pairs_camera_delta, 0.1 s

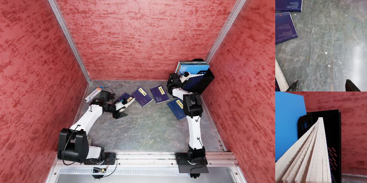R 444 -94 946, 98 -16 13, 20 82 -53, 14. L -91 145 806, 73 27 63, 25 74 -62, 58. Camera 883, 1 -63 -78

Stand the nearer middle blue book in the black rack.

R: position x=+0 y=+1 z=-6 rotation rx=-2.4 ry=-1.6 rz=-1.9 grip=-14 | L: grip=+1
